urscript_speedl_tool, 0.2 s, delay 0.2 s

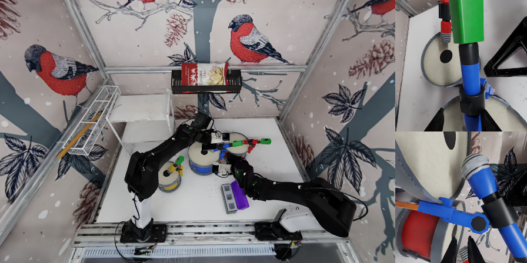R 163 725 454, -20 30 93, -7 -95 30, 14. L 102 673 492, 66 72 23, -6 36 -93, 40. Camera 879, 0 76 65, 100 0 0

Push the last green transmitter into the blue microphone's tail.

speedl(in_tool([0.000, -0.002, 0.000, 0.01, 0.01, -0.01]), a=5) # right
rq_move(221) # right
speedl(in_tool([-0.006, 0.003, 0.008, -0.01, -0.03, 0.00]), a=5) # left
rq_move(148) # left
